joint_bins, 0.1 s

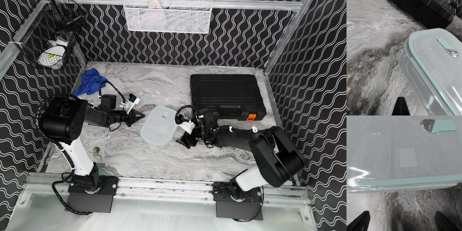R joints 34 84 31 4 -23 -23, 244 -64 48, 28 65 -71, 91 -42 -3, 79. L joints -6 103 35 21 50 15, 339 139 43, 36 -80 -47, -76 -55 36, 0. Camera -159 -36 855, 53 2 -85, 5 -100 1

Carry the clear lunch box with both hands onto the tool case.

128 131 127 131 129 128 219 128 128 129 126 128 128 0
